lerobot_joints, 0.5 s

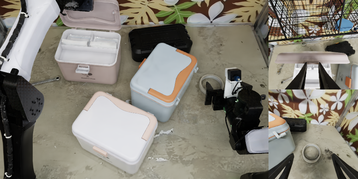R joints 0 84 11 57 2 -5, 354 -295 104, 96 0 -29, 3 -99 10, 96. L joints -17 124 137 -56 -6 -8, 550 155 293, 72 -10 -69, -13 -99 0, 30. Camera -98 16 789, 54 -2 -84, -3 -100 0
{"right_j1.pos": 0.1, "right_j2.pos": 84.0, "right_j3.pos": 11.1, "right_j4.pos": 57.0, "right_j5.pos": 2.1, "right_j6.pos": -5.2, "right_grip.pos": 100, "left_j1.pos": -17.3, "left_j2.pos": 124.3, "left_j3.pos": 137.1, "left_j4.pos": -55.6, "left_j5.pos": -6.4, "left_j6.pos": -7.8, "left_grip.pos": 32}

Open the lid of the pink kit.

{"right_j1.pos": 0.1, "right_j2.pos": 84.0, "right_j3.pos": 11.1, "right_j4.pos": 57.0, "right_j5.pos": 2.1, "right_j6.pos": -5.2, "right_grip.pos": 57, "left_j1.pos": -17.4, "left_j2.pos": 123.9, "left_j3.pos": 136.4, "left_j4.pos": -55.4, "left_j5.pos": -6.7, "left_j6.pos": -7.8, "left_grip.pos": 62}
